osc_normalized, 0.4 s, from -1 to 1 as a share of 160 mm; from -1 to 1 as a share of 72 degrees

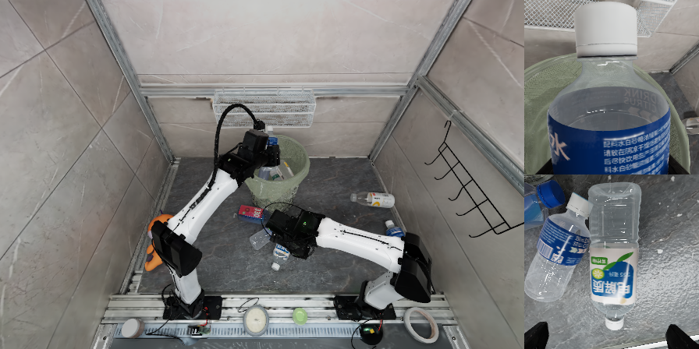R 188 -35 137, 26 9 -96, -43 -88 -20, 89. L 444 29 353, 77 -38 -51, -26 -92 29, 61. Camera -114 57 902, 64 0 -77, 0 -100 0

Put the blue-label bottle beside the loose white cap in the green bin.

[0.000, 0.002, -0.002, 0.002, 0.003, -0.001, -0.95, 0.002, -0.003, 0.002, -0.002, -0.001, -0.001, 0.18]
